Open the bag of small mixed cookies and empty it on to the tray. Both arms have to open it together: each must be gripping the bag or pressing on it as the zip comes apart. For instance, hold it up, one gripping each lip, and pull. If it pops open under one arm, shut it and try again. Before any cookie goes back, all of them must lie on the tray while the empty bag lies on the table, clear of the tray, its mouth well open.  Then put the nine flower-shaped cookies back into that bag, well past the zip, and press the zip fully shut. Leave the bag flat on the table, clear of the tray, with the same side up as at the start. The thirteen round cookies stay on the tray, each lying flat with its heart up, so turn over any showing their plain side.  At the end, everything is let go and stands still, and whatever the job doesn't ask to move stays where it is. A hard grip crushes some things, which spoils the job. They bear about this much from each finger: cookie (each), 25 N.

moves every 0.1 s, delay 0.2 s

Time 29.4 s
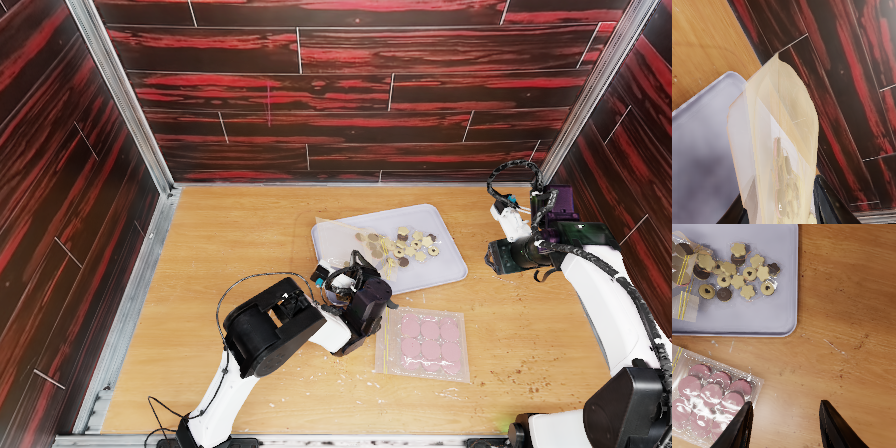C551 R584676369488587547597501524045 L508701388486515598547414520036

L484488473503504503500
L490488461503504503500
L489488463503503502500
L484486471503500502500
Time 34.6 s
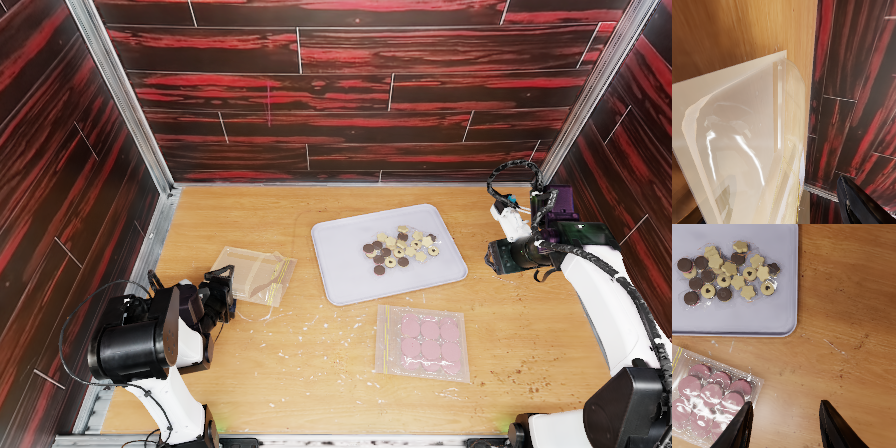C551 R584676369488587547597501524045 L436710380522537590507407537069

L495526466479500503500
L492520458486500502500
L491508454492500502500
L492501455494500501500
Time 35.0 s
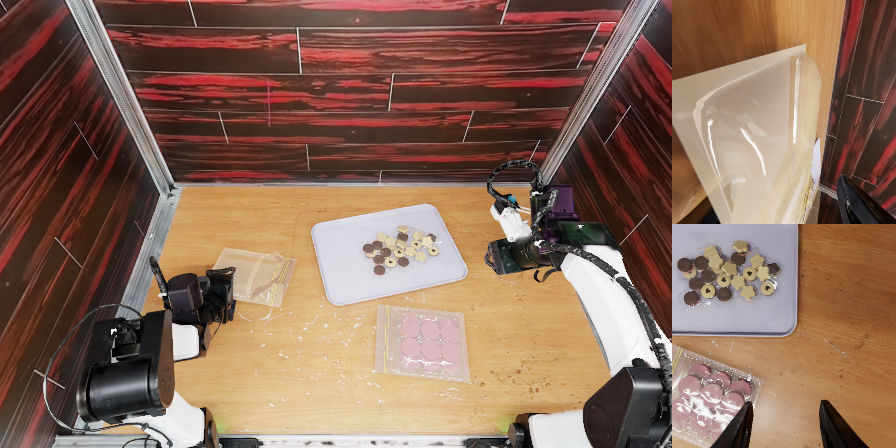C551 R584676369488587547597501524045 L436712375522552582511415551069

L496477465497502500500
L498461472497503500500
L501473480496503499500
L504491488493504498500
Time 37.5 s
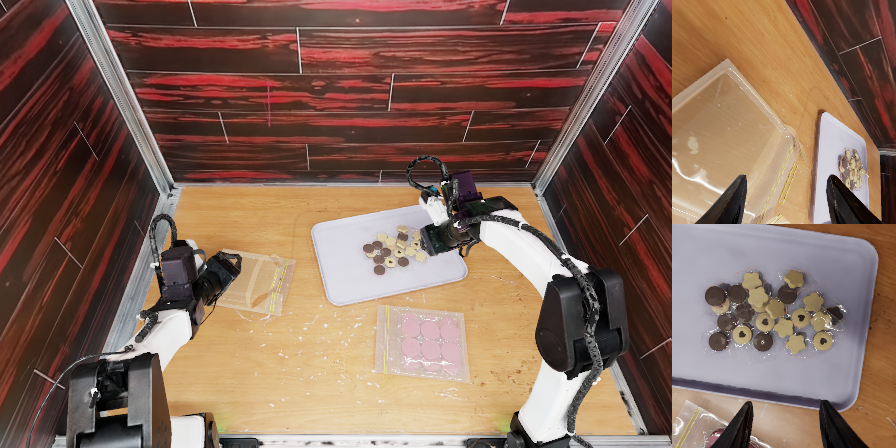C551 R552695393482590540593502537045 L440696381524556579569432526055

R442530519505500502500 L515487536516515533500
R459518515505501502500 L510489527513510525500
R480504513505502501500 L503492515509505516500
R491496511505503501500 L501495509506502510500
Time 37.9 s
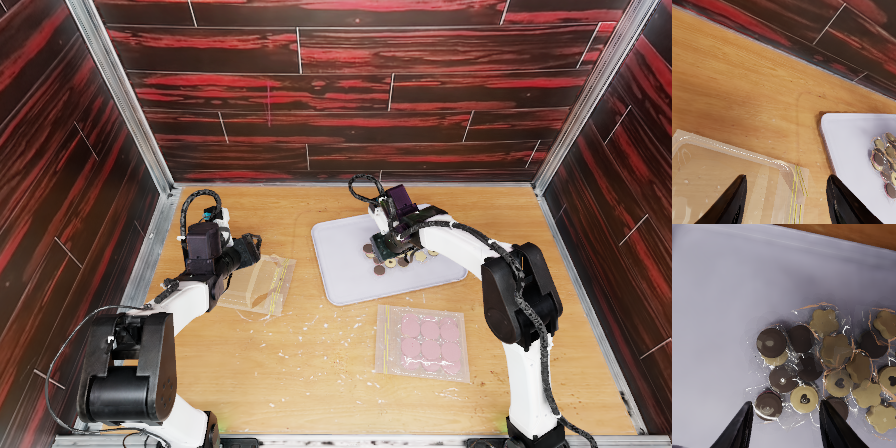C551 R527711399480590540590501543045 L448693394524552582591459499055

R498496508503503501500 L500496505504500505500
R499498505 L501497504504499503500
R499499504 L501497504503499502500
R499499504 L502497504503499502500
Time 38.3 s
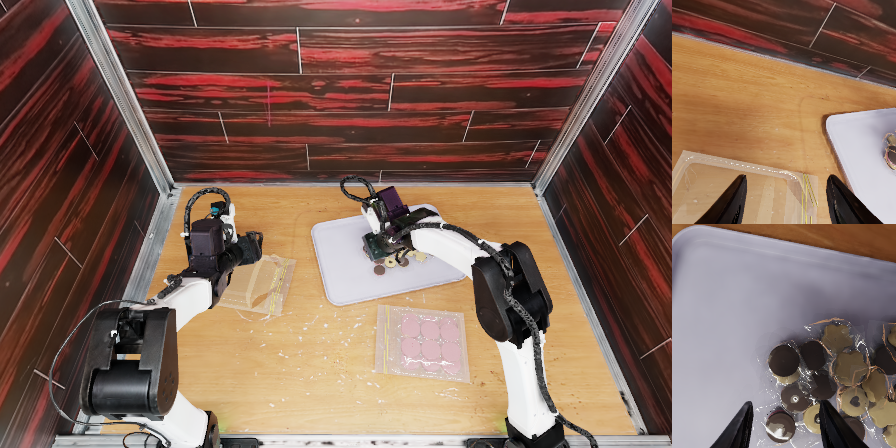C551 R524711401480588543591501541045 L448692396522551583595468494055

R499499504 L501498502
R499500503 L500499502
hold
R500502499
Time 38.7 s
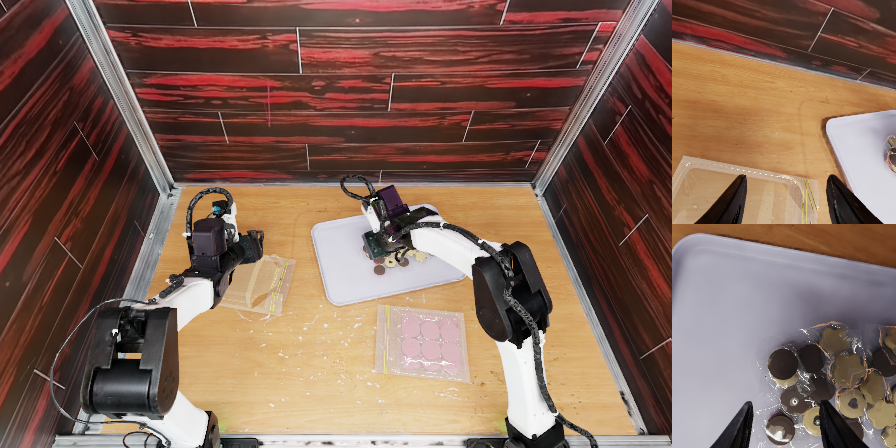C551 R524710402480588544592501540045 L448692397521549584595470493055

hold
hold
L501501499
L501501499
L501501499
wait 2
R492506513
R485512526
R486518523
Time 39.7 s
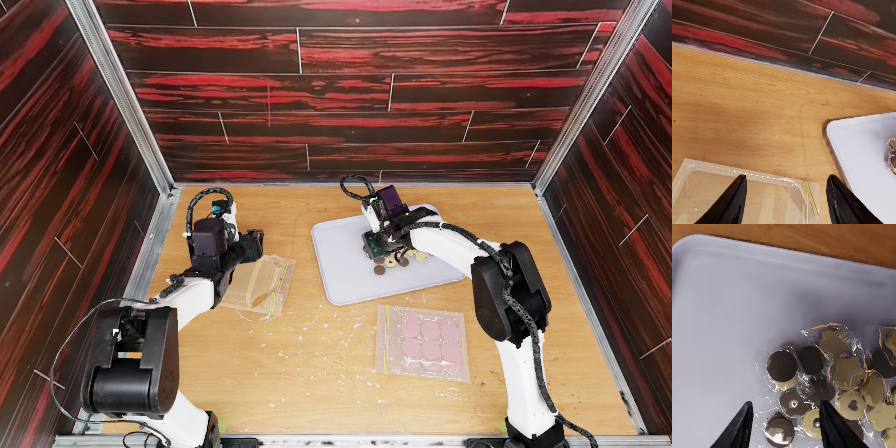C551 R524711403480588544592501540045 L448691397521549585595470494055

R494523509
R501522496497499498500
R501520496
R501520497
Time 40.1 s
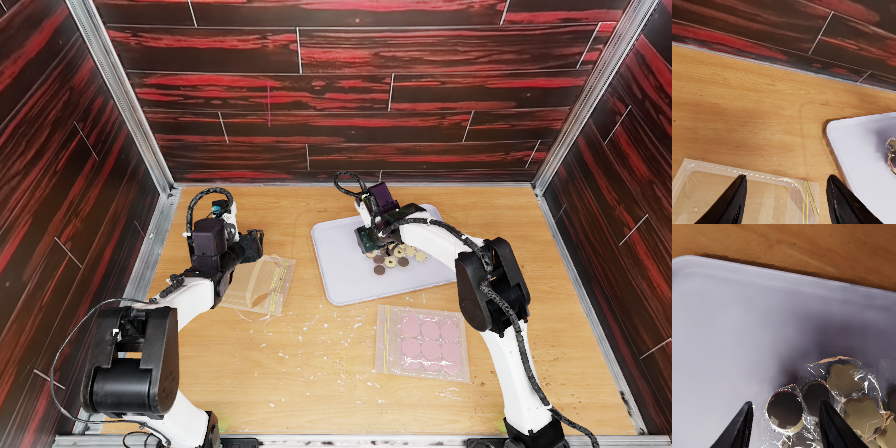C551 R520715410479587545592501540045 L448691397521549585595470494055

R501521496
R501516497
R501511497
R501507497500499499495
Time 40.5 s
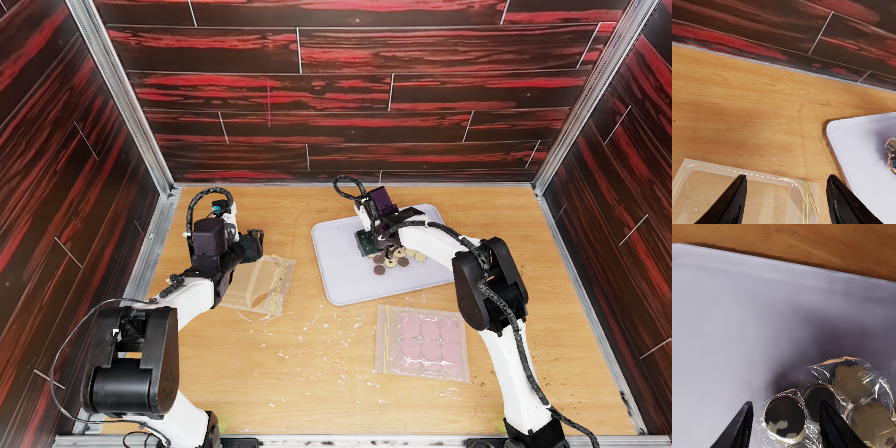C551 R520718409480587545592501540045 L448691397521549585595470494055

R501507497499499499495
R501507496499499499494
R501506496499499499494
R501506496499499499494
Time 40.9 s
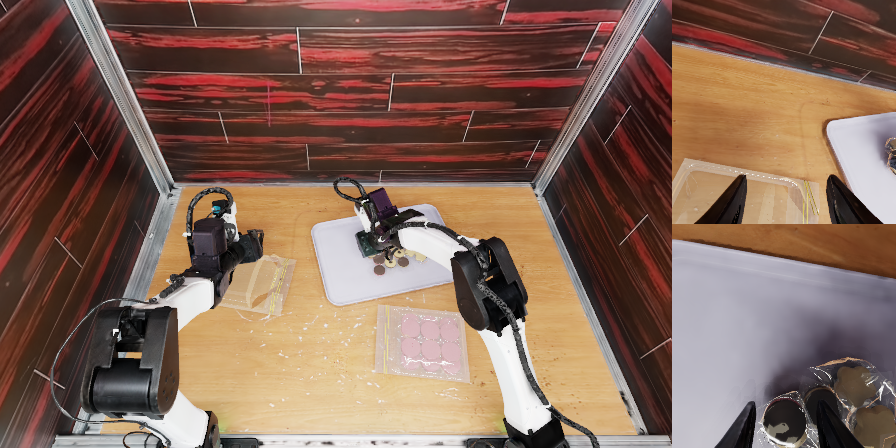C551 R520720410480587545592501540040 L448691397521549585595470494055

R501504497499499499494
R500501499500499500494
R499500500500499500494
R499500500500499500494
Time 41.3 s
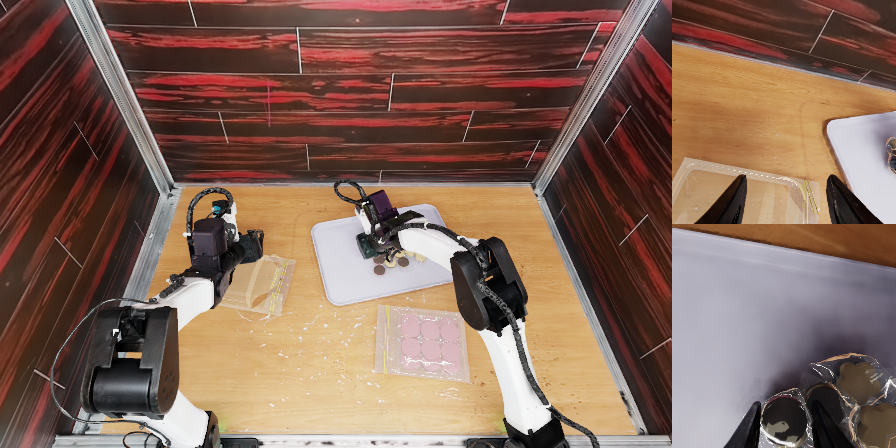C551 R521721409480588544592501540032 L448692397521549585595470494055

R499500500500499500494
R499500500500500500495
R499500500500500500495
R499500500500500500507
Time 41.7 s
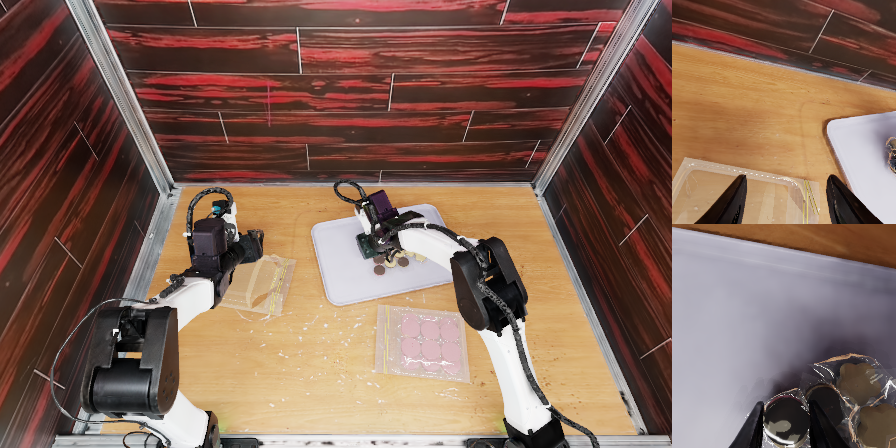C551 R521721409480588544592501540029 L448692397521549585595470494055

hold
hold
hold
R500489500
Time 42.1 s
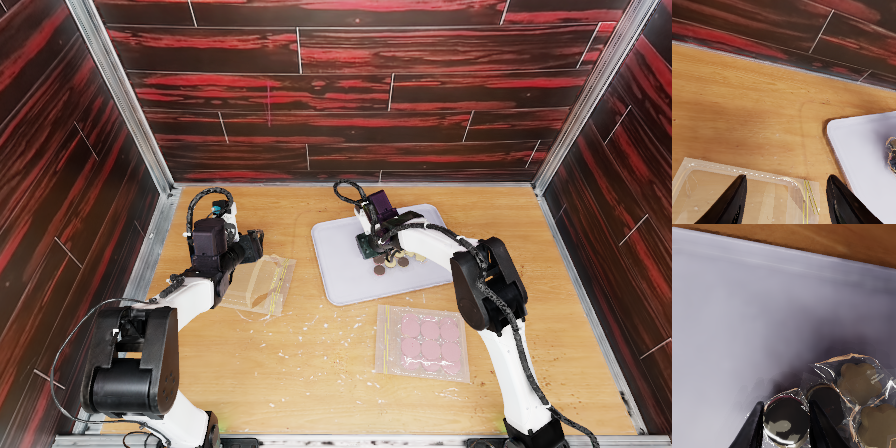C551 R520721409480588544591501541029 L448692397521549585595470494055

R500478500
R500467500
R500457501
R500450501498504507500
R500445501494508514500
R501443502486517528500
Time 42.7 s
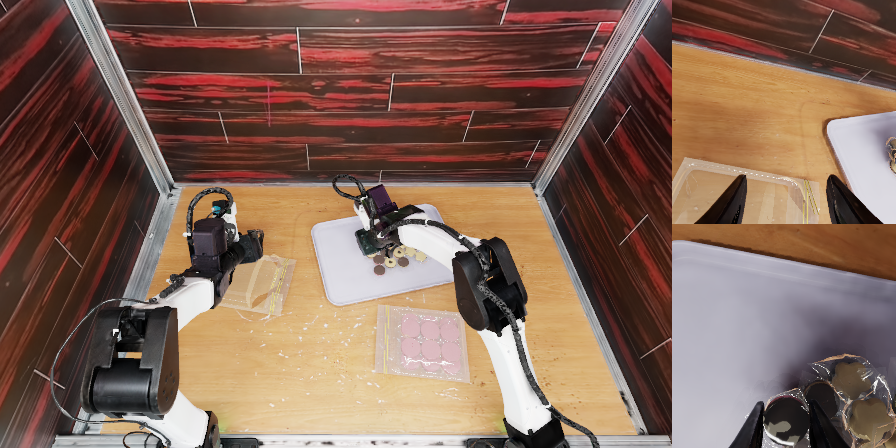C551 R520717409480588543591501541029 L448692397521549585595470494055

R500443503480525540500
R507455503472530547500
R508465501466532550500
R505476498462530551500 L512496510503501496500
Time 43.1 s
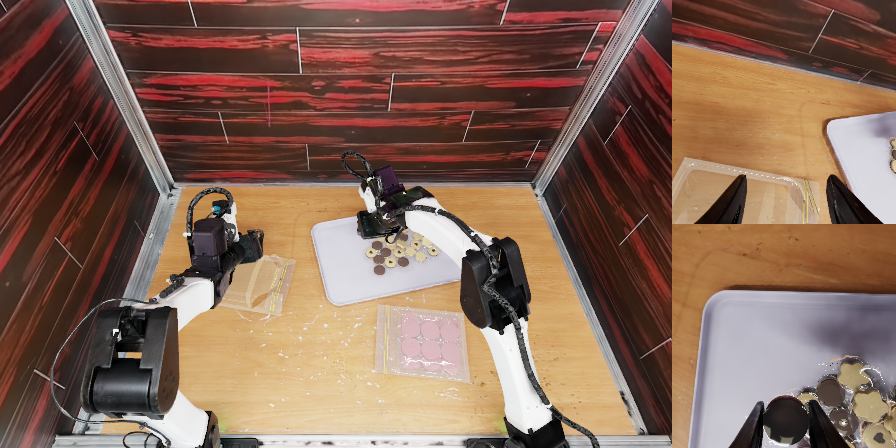C551 R518705411465586537593526526029 L448692397521549585595470494055

R500483497461527552500 L524492520506502493500
R501485496459524551500 L555483538513505484500
R506485496456521550500 L577471554519506476500
R512469498455518549500 L597461554523508468500
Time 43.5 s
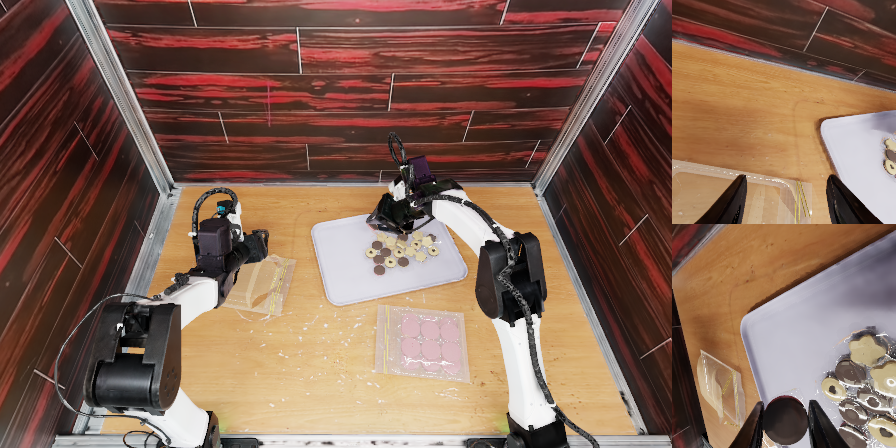C551 R522702413442576527577563488029 L451692398523549584595468493055

R517459498454514548500 L604455548525508463500
R520455495455509544500 L605455530524510458500
R521455492458505540500 L606458517522512456500
R517462491467501532500 L595463500518513457500
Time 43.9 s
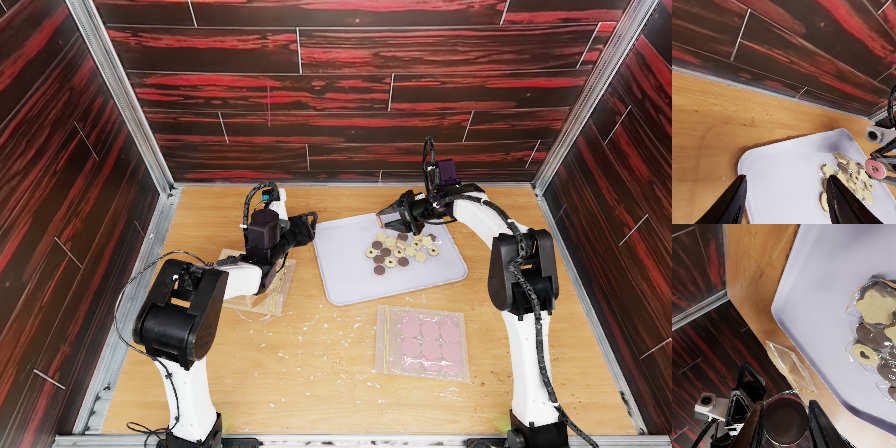C551 R528697413415549516531574440029 L486690412545527585580445475055

R513466492475499525500 L585466490515513458500
R507476493484498516500 L557468488512510466500
R504485494490498511500 L535470491510506473500
R504490496494498507500 L512475496507502482500
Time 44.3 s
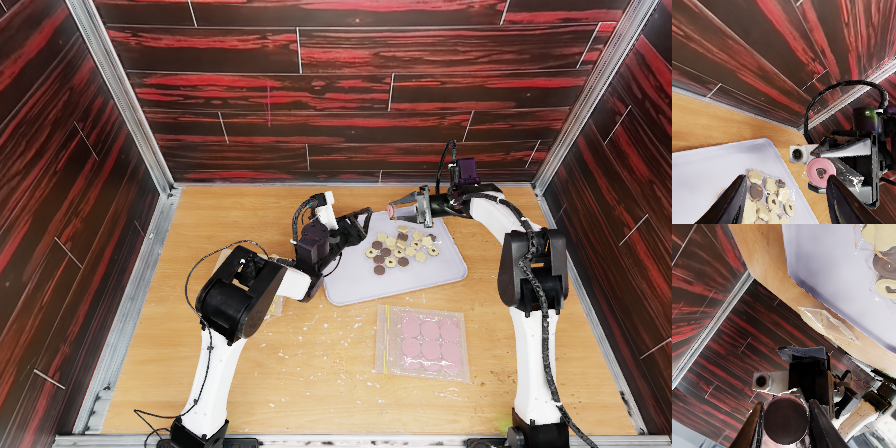C551 R532688412404528510509558419029 L520687411563498578550424457055

R504492497496499505500 L499480502506499488500
R504494497497499504500 L495486504504498493500
R505494497497499504500 L496492505503498496500
R505495498498499503500 L497495505503499497500
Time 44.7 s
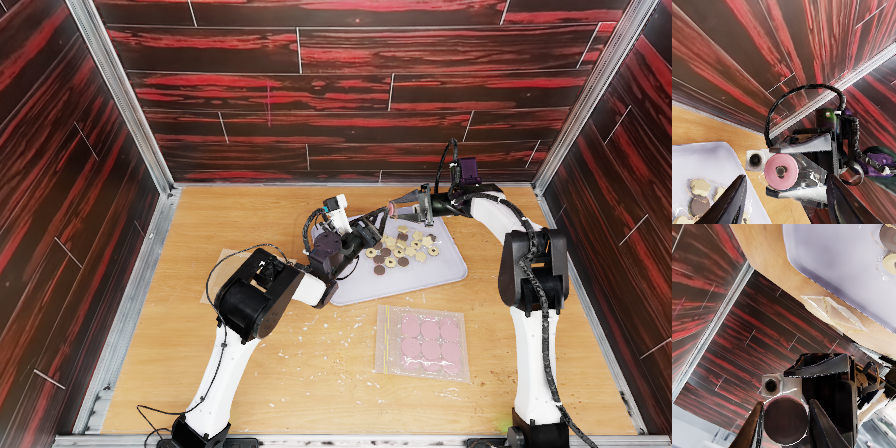C551 R532686411403524508507555417029 L527682407565484574535419452055

R504497499 L497496505503499498500
R503498499 L498498504
R500499499 L497500503
L497501503
